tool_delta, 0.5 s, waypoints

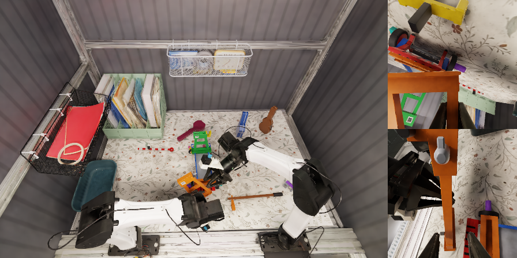R 58 744 312, -71 56 -42, -26 35 90, 32. L -9 778 266, -3 75 66, -88 30 -38, 12. Camera 894, 0 78 63, 100 0 0

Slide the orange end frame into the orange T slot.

R502497520499501500499 L500500500500500500488
